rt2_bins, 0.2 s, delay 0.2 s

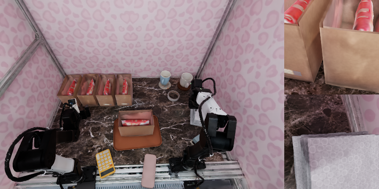R 305 -445 135, 20 -45 -87, -33 -86 38, 0. L 380 330 112, 93 10 -36, 11 -99 1, 94. Camera -137 -26 881, 61 -7 -79, -10 -100 1

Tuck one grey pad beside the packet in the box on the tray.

0 110 100 122 129 124 116 255 128 128 128 128 128 128 0
